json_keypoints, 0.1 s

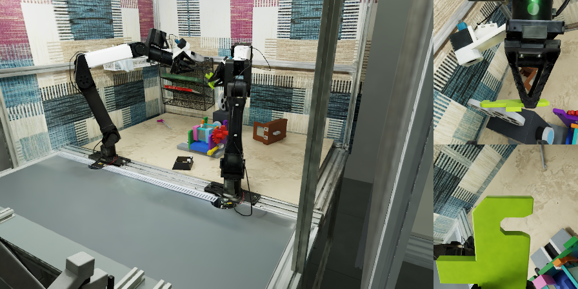R 355 -32 322, 3 86 -52, 61 -43 -67, 32. L 304 47 395, 58 -75 -31, -76 -36 -55, 41. Camera -864 -705 576, 82 44 -37, 47 -88 0
{"right": {"points": [351.5, -135.3, 384.1, 339.8, -21.5, 339.5, 371.1, -43.5, 305.0]}, "left": {"points": [233.7, 137.3, 432.4, 280.8, 36.5, 378.0, 326.6, 58.2, 411.4]}}

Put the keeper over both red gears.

{"right": {"points": [342.3, -131.8, 401.5, 333.5, -18.6, 358.3, 357.8, -32.3, 333.6]}, "left": {"points": [233.7, 137.3, 432.5, 281.0, 36.6, 378.2, 326.4, 58.1, 411.4]}}
